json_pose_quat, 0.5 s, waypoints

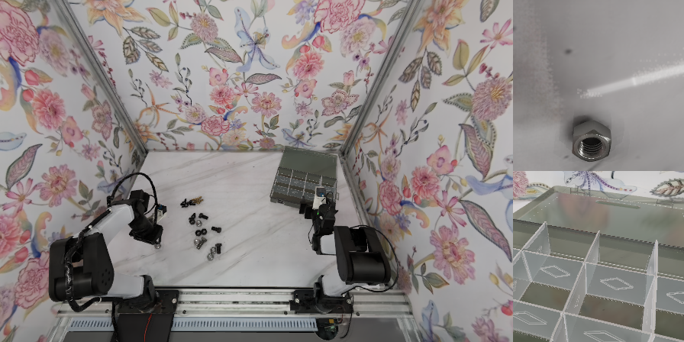R 370 -321 105, 95 -7 -30, -6 -100 4, 95. L 207 339 56, -2 0 -100, -27 -96 1, 40. Camera -135 -69 899, 64 0 -77, 0 -100 0
{"right": {"position": [0.370, -0.321, 0.105], "rotation": [0.035, 0.806, -0.011, 0.591], "gripper": 0.095}, "left": {"position": [0.207, 0.339, 0.056], "rotation": [0.003, 0.991, -0.135, -0.010], "gripper": 0.040}}

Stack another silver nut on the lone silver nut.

{"left": {"position": [0.208, 0.328, 0.075], "rotation": [0.003, 0.999, -0.043, -0.008], "gripper": 0.041}}
